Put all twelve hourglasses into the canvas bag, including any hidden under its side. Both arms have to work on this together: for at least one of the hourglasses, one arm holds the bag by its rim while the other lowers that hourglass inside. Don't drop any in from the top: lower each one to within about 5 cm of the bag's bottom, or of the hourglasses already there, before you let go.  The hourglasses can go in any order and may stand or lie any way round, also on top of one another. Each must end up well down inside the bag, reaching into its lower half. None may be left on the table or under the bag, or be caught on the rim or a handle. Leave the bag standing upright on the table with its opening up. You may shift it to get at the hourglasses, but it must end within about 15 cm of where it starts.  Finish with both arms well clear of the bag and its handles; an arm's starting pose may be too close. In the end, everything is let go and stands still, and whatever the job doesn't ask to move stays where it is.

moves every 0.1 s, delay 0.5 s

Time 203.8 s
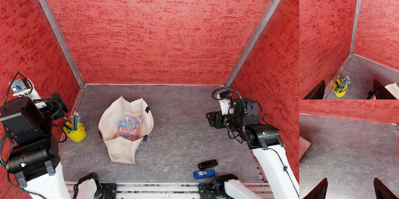C551 R578647350485566573598500520074 L413600334459526588589492544074

done
